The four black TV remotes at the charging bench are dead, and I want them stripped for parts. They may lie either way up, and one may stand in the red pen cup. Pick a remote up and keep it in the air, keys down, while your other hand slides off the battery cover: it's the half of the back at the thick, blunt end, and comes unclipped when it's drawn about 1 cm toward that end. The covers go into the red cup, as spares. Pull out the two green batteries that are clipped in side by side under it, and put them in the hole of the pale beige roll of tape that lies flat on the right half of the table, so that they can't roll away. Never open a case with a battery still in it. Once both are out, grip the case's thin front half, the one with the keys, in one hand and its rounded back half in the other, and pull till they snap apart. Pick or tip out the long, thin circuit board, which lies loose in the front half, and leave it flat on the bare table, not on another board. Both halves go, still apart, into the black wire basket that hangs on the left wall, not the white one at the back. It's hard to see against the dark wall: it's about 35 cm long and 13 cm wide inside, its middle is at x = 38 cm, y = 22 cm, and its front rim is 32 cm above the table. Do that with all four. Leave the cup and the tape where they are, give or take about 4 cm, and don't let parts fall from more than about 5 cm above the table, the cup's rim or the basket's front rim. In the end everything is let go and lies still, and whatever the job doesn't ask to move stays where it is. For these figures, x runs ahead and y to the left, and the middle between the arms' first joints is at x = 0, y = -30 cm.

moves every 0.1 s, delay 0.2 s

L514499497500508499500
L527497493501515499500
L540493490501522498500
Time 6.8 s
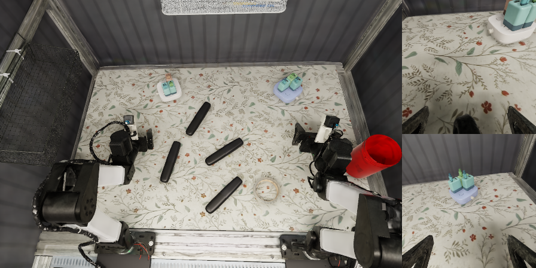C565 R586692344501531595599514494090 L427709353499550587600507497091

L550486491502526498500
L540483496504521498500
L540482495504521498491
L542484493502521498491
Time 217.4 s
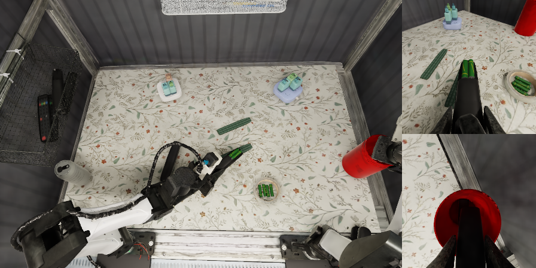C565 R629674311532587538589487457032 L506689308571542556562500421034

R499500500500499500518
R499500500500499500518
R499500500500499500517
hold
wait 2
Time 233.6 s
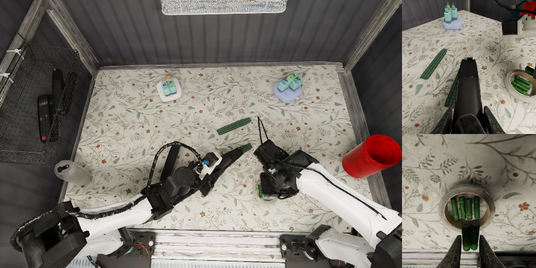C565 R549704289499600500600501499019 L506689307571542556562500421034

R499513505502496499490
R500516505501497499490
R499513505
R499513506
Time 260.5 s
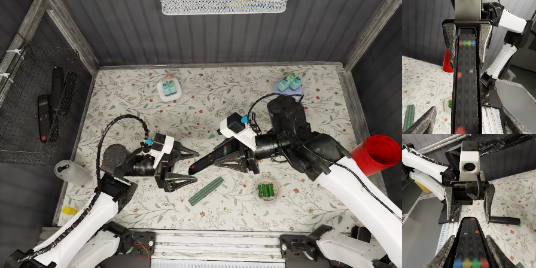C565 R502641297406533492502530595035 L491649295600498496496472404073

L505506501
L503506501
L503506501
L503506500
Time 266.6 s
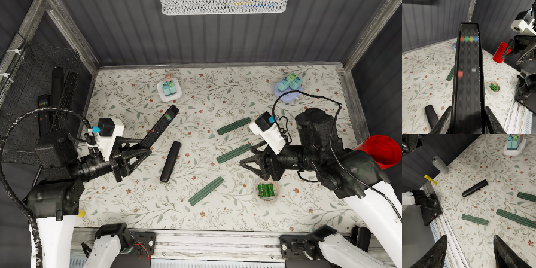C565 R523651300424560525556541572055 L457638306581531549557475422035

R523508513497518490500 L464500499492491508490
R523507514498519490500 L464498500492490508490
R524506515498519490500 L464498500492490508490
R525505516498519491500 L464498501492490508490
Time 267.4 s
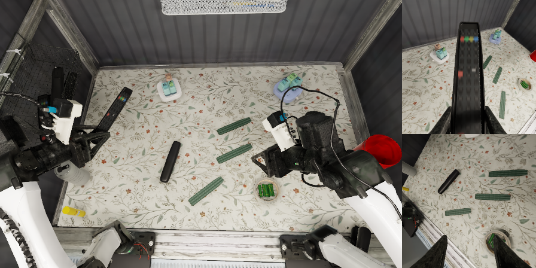C565 R534658304445575536581536547055 L430632314556550566581483444035

R526505517499519490500 L463496504493488506490
R527505518498519490500 L462498504492487506490
R526504517499519490500 L464498504493487506490
R527505517498519490500 L462498505493486506490
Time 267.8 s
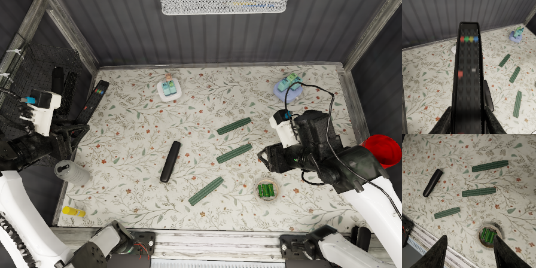C565 R540662307458582539589531532055 L417628317541557571589491456035

R528506517498520489500 L460499505492484506490
R526504516499518490500 L464500505493486505490
R528505517498519489500 L461501505493483506490
R530506517498521488500 L457501505493481507490
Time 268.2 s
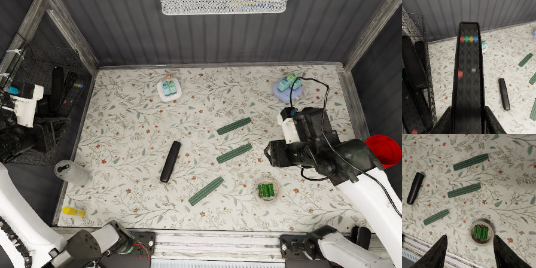C565 R546666310471587539596525516055 L406626320524563573595500469035

R526503515499518490500 L465500505495484506490
R528504514499519489500 L462500505496483508490
R531505514498521488500 L459501505496481509490
R534506517497524486500 L460501505496480510490
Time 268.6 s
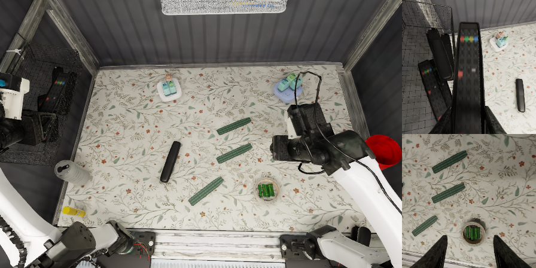C565 R552670314485592537599517499055 L396625322508569572598507483035

R535508517496525484500 L462501506496480510490
R528503512498519487500 L470502505497483509490
R521498507501512491500 L476502504498486507490
R515493504503507494500 L482502504499490505490
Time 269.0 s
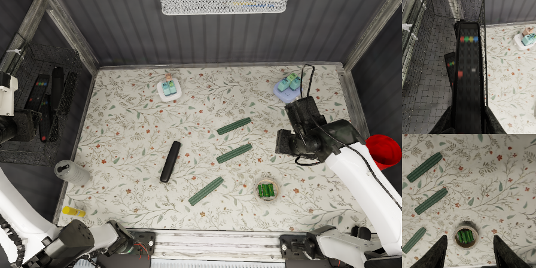C565 R559675317501595531598506479055 L385625323488571569599517501035

R512492503503505495500 L486504503499492503490
R510492503503504495500 L491512504499495502490
R510492503503503495500 L495519504499497501490
R508493504503502496500 L497517503
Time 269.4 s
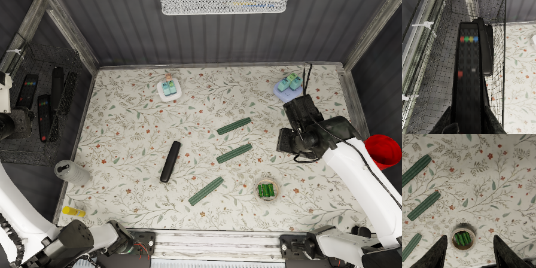C565 R561675318506595530596503474055 L381625324476571566597523510035

R506495502502502497500 L498510503
R503497501 L499504503503499502490
R501498500 L500506503503500501490
L500506503
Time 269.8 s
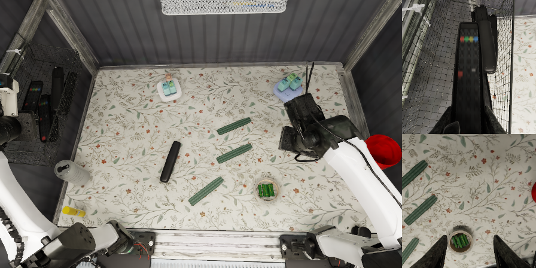C565 R563674318510594532596500471055 L380631324475573564597523511035

L500507503
L500507503
L501507503
L500505503
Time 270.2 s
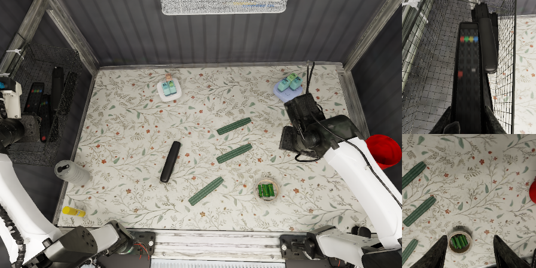C565 R563674318511594532596499471055 L380634324475573564597523511035

L500502503
L501501503
L501500502
L501500502
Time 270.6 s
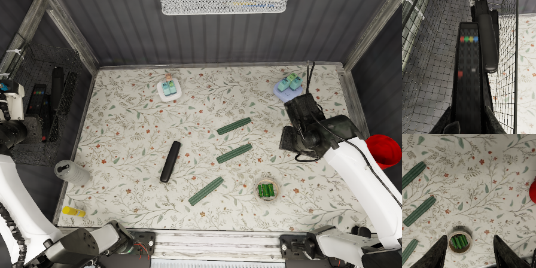C565 R563674318511594532596499470055 L379635324475573564597523511035

L502500501
L502501501
L502501501
L501500502
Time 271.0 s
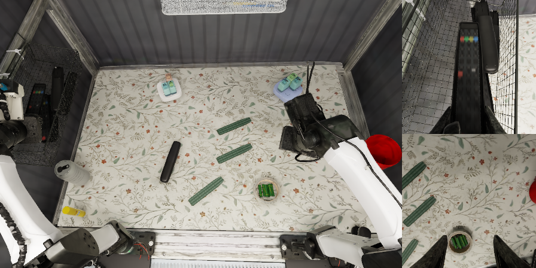C565 R563674319511594532596499470055 L379635324475572565596524512035

L501499502
L501500502
hold
hold
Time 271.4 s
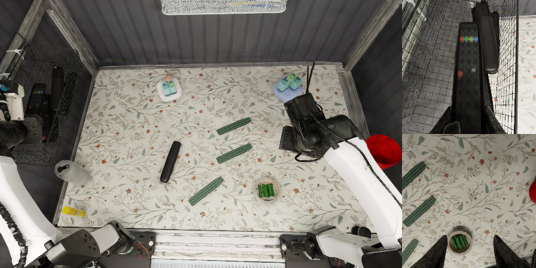C565 R563674319511594532596499470055 L379635324474571565596524512035

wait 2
L501501500500500500520
L500501500500500500520
L500501500500500500518
hold
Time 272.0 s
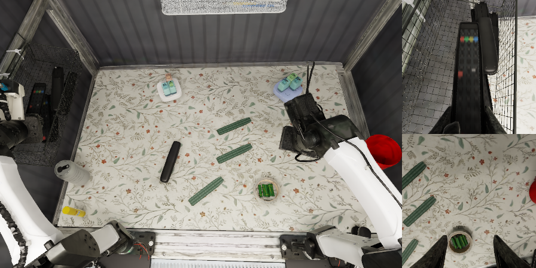C565 R563674319511594532596499470055 L380635325475571565597523512044

hold
hold
L501496499
L502491499
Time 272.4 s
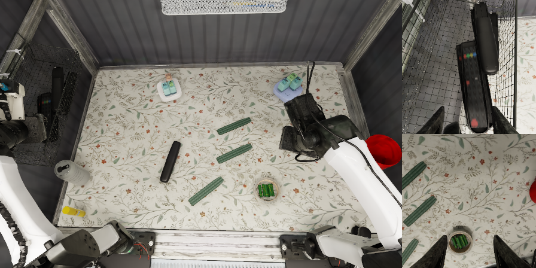C565 R563674318511594532596499471055 L380635325475571566597523512053

L512485499
L522479499
L523483498499501498500
L518489494497501497500
L519497490497502496500
L526502491497505494500
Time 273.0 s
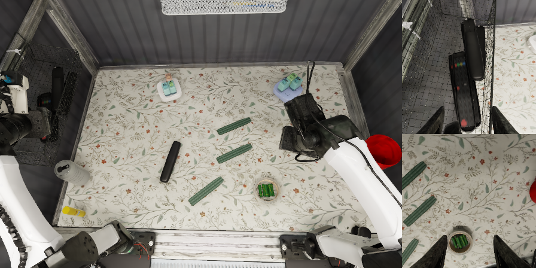C565 R563674318511594532596499471055 L386629327478569569597523508053

L532509492497508493500
L536514492497509493500
L535521492497508493500
L534523493497508493500
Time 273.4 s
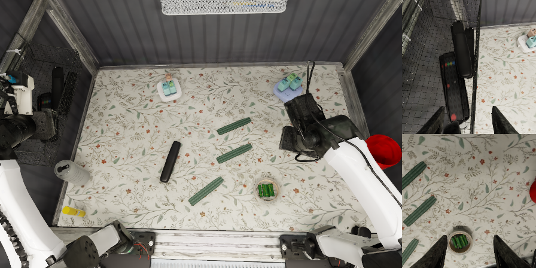C565 R563674318511594532596499471055 L393628325484570570598520503053

L531524494498506494500
L528522497499506495500
L526521498500505495500
L524520500501504496500
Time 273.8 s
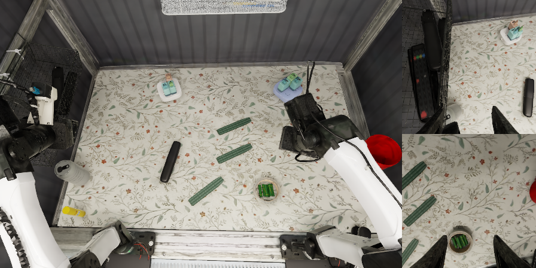C565 R563674318511594532596499471055 L405636321495572569599514493053

L524521500501504496500
L523521501501504497500
L521521501501503498500
L520522501501502498500
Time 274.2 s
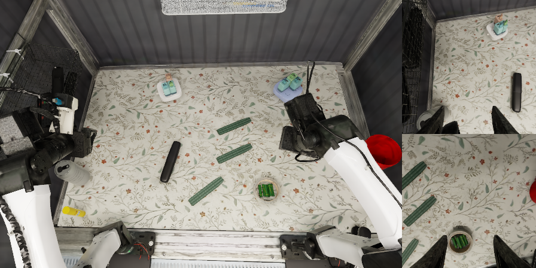C565 R563674318511594532596499471055 L414643319503573568599509486053

L518523501501501499500
L516523501501500499500
L515523502501499499500
L515523502501499499500
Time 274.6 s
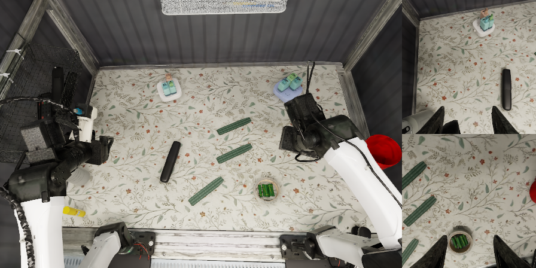C565 R563674318511594532596499471055 L423652318510573568598505480053

L514523502501499500500
L514523502502499500500
L513524503
L513524504502498500500
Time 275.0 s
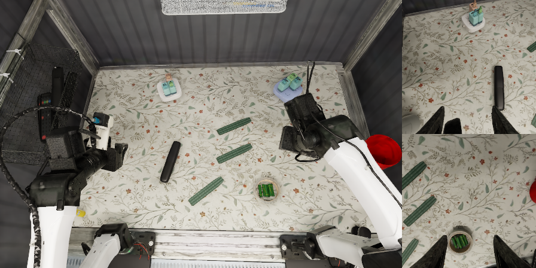C565 R563674318511594532596499471055 L431660316515573567597502475053

L513524504502497500505
L512523505502497500505
L513523505502497500500
L512523505502497500500
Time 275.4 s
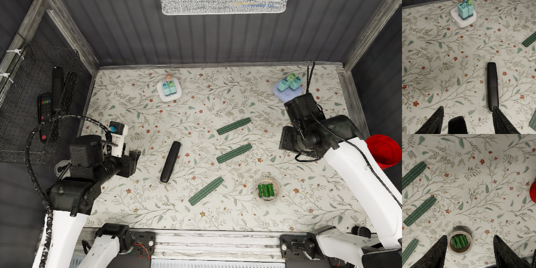C565 R563674318511594532596499471055 L438670315519572566596501472056

L512524506502497500500
L512524506503497501500
L512524506503496501500
L512524507503496501500
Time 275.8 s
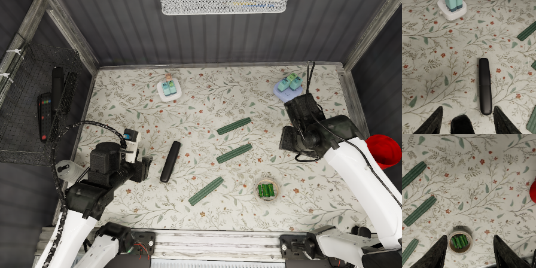C565 R563674318511594532596499471055 L445679313522573565595498469057

L511524508503496500500
L511524509503495500500
L511525509503495501500
L511526510503496501500
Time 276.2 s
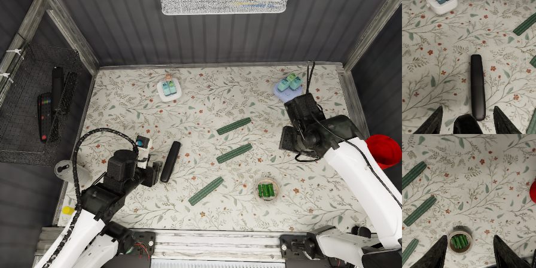C565 R563674318511594532596499471055 L451688312525572565594498467057

L504516510504495501500
L502513511504495501500
L503511511504495501500
L504514510503496501500
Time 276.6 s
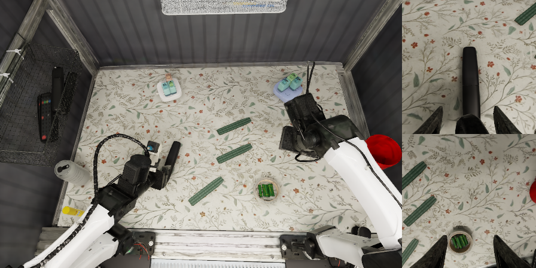C565 R563674318511594532596499471055 L455697312525573564594497467057

L501512508503496502500
L498510508503496502500
L498507509503496502500
L498509508502497503500
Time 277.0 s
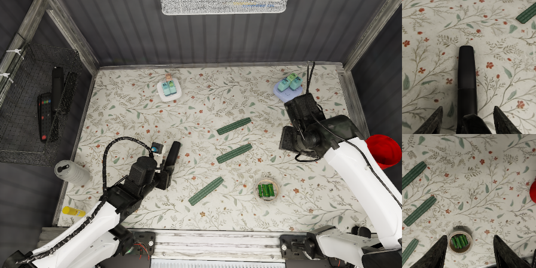C565 R563674318511594532596499471055 L458702313525572565595497468057

L498510506501497503500
L497509506502497503500
L497509506502497503500
L497510506501497503500
